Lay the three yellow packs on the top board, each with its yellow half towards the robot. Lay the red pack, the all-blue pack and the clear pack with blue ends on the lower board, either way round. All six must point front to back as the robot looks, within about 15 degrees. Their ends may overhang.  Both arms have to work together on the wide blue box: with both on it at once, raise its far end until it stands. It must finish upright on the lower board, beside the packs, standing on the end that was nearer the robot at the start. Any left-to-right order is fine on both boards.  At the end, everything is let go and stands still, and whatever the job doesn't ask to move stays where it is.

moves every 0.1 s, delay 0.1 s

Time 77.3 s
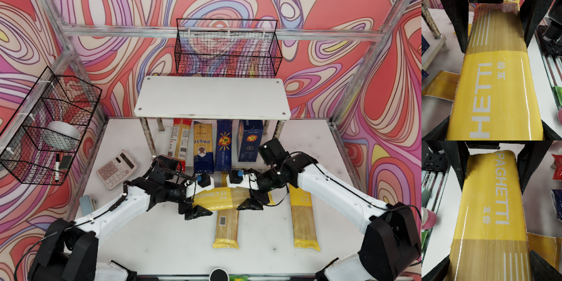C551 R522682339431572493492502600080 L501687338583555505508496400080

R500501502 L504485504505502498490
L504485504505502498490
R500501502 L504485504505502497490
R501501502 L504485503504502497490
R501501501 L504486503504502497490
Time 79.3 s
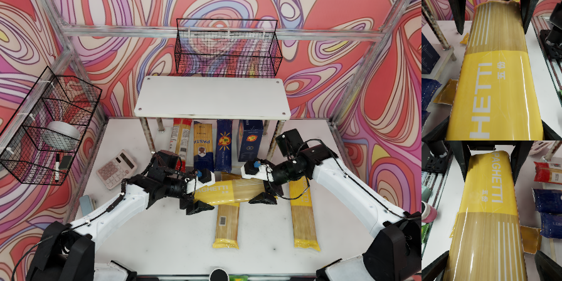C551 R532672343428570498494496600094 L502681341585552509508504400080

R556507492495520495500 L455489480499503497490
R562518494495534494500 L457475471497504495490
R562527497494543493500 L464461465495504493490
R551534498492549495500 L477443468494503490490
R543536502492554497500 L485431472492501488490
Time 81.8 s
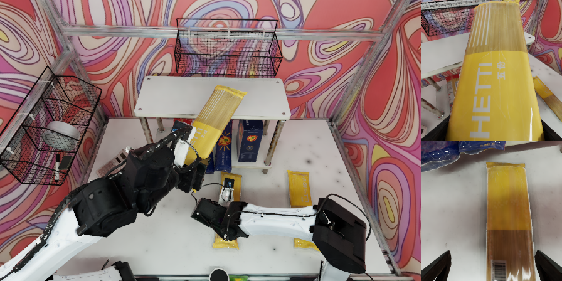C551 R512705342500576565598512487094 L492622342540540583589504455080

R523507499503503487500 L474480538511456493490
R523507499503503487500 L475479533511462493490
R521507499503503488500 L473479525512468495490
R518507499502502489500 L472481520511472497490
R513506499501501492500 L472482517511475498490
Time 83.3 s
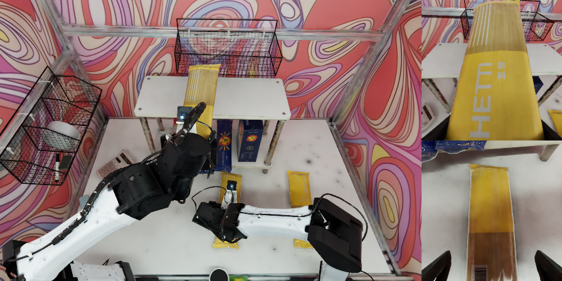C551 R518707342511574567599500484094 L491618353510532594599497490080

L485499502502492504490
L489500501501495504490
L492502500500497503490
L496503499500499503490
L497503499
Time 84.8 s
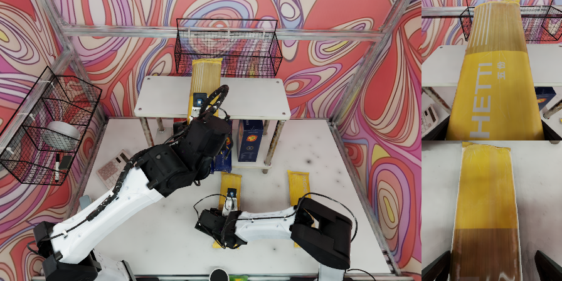C551 R519719342511574567599499485094 L497621366502538592600503497080

R494518501 L533531546481502495490
R495516500 L521532533485501496490
R497516499 L514531521488501496490
R499515498498500500464 L507530507491501498490
R500515498498501500464 L504525502493501498490
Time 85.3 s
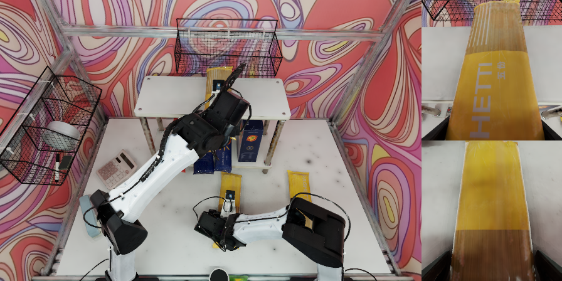C551 R518722343509571569599501486080 L506634383501556583600502498080

R500513497496501500479 L504518500495501498490
R500511496496501500481 L505511500497501497490
R501508496496501500481 L506506499498501497515
R501504496496501500481 L505506499498502498515
R499495491497501501490 L505506498498502498512
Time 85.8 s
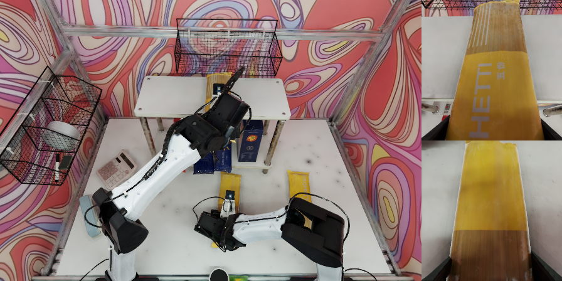C551 R517722343509571570599501486077 L506635384501555583600500498087

R498486486 L501515495494502502500
R496474472498501501490 L501522494492502504500
R493463461500501502490 L501523495491502504500
R492454463503501503490 L501521495492502504500
R492447472508503505490 L501517496493502504500
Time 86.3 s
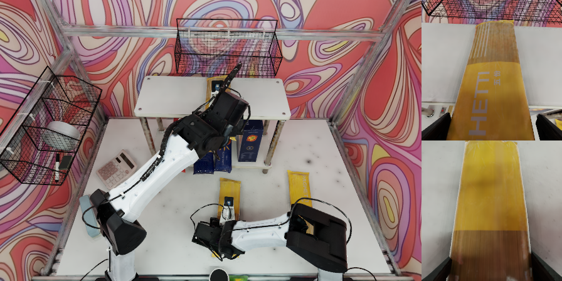C551 R516719330509575566599496491076 L507634383503555583600498498093

R492434495516502506490 L502514498496501503500
R492425511522499507490 L502510500497500502500
R489415527526492509490 L502508502
R485406537528485510490 L502504503
R487409538525476510490 L501495494
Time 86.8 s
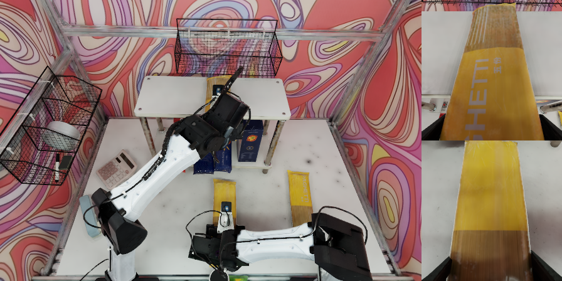C551 R513705326500571570600502498076 L507638382503559581600500497093

R492417538522471508490 L500488486
R496429532516466505490 L497475471501500500500
R492438524510460505490 L497463457
R487447515506456505490 L498461451503512498500
R484452508504453506490 L497464449503522497500
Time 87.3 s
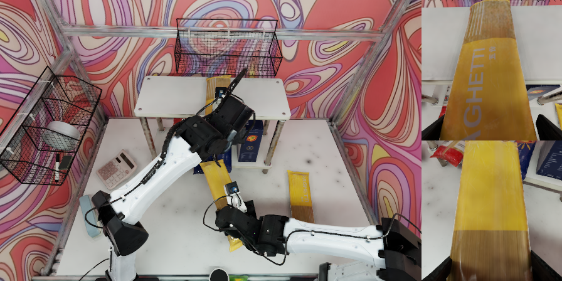C551 R517688335472566569593501536076 L508635375504561579600501495093

R482457504504452507490 L495473450503536496500
R482460501503451508490 L500476454504546493500
R485464498504450508490 L505486457506553492500
R487465496504450508490 L508492461507556491500
R486462497506449510490 L508502462509556491500
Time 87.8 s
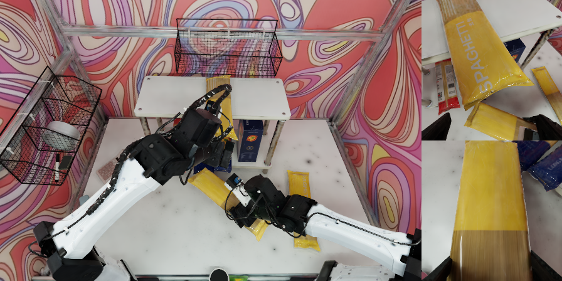C551 R522689336450577539565504576076 L503634356536564567589497454093

R484459501507449512490 L506505462511555491500
R483462505509452513490 L501512461512553490500
R486467505509454513490 L497514460513552489500
R486470503509460513490 L495517464515549489500
R486471503508465514490 L494519469516546488500
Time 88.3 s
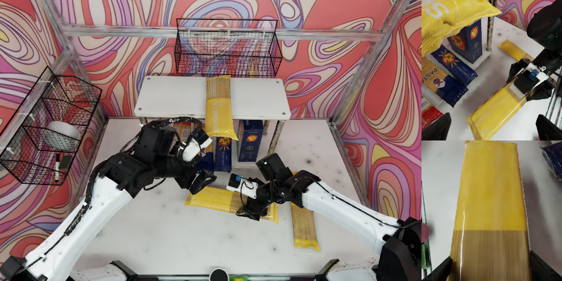C551 R525689337441580507522507597076 L497649345569563536553491415093

R485470504508472514490 L499523480517540490500
R484469505507479515490 L502528488518533491500
R484469505506485515490 L514527490515525492500
R484469503504490515490 L522526490510519493500
R484469503503493515490 L522514491508513493500
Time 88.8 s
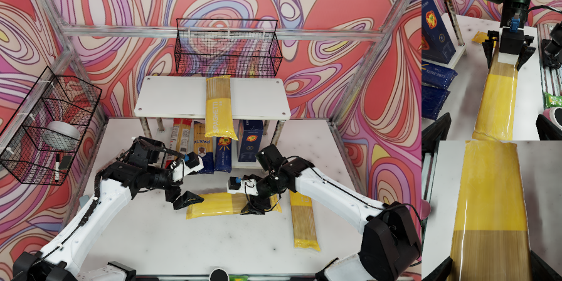C551 R526690338442581495496503600076 L494667340581558513519496402093

R484469503502495515490 L521505492506510494500
R483469504501496515490 L514497495506507494500
R483469504501497515490 L510493497505505494500
R484471503501497515490 L507493497504504495500
R487479499500497512490 L507493496503504495500
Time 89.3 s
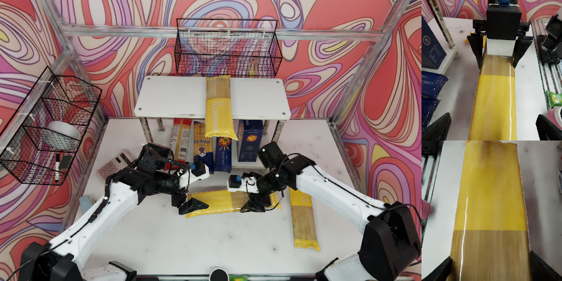C551 R525687340438579496494501600076 L498670339582556510513499401093

R490486496499497509490 L507493495502504496500
R492489496499497507490 L506493494502504496500
R494491498500498506490 L505494495501504496500
R496493499501499504490 L503495496501503497500
R498496500 L502496498
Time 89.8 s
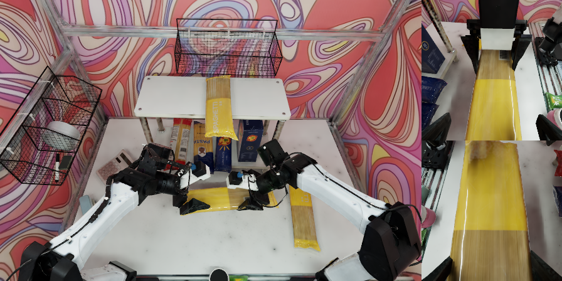C551 R522683339432573493492502600076 L499669338584553509511499401093

R500497500 L501498499
hold
hold
hold
hold
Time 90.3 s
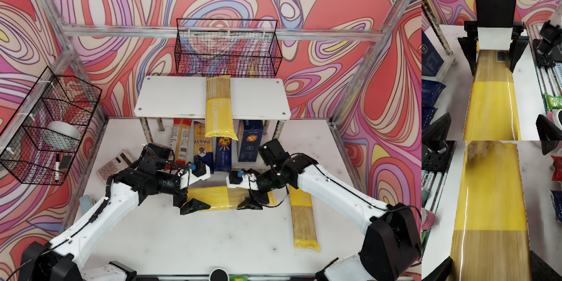C551 R522682339431572494492501600076 L500669338585552508510499400093

R501502500
R501502499
R501502499 L503504501
R501502499 L506508501500500502500
R501502499 L508520502
R501502499 L507532505
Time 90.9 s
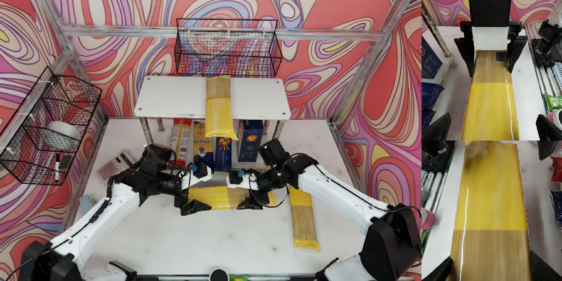C551 R522682339431572494492500600076 L501669337585552507507501400093

R501502499 L503541508499497502500
R501502499 L501541510499497502500
R501503500 L501530511501496501500
R500502500 L500524510501497501500
L499519508500497502500
